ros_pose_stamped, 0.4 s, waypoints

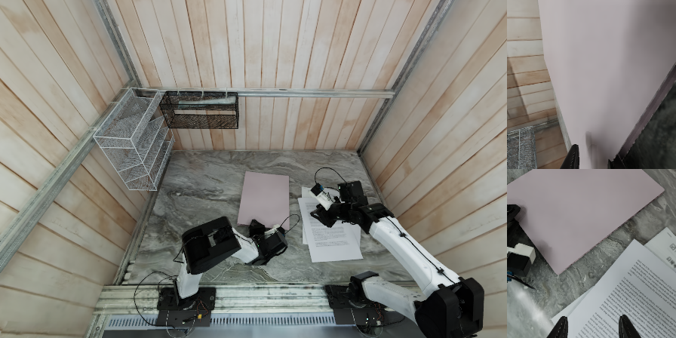R 267 -180 154, 45 44 -78, 70 -72 0, 39. L 279 59 20, 90 14 -42, -42 -4 -91, 22. Camera -126 72 876, 65 -1 -76, -1 -100 1
right_pose: {position: {x: 0.2667, y: -0.1798, z: 0.1541}, orientation: {x: -0.873, y: -0.354, z: -0.310, w: 0.128}}
right_gripper: {position: 0.0391}
left_pose: {position: {x: 0.2792, y: 0.0594, z: 0.0204}, orientation: {x: -0.635, y: 0.554, z: -0.344, w: 0.414}}
left_gripper: {position: 0.0218}

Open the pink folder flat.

right_pose: {position: {x: 0.2666, y: -0.1795, z: 0.1543}, orientation: {x: -0.873, y: -0.354, z: -0.310, w: 0.129}}
right_gripper: {position: 0.0400}
left_pose: {position: {x: 0.2807, y: 0.0569, z: 0.0209}, orientation: {x: -0.633, y: 0.555, z: -0.348, w: 0.412}}
left_gripper: {position: 0.0216}
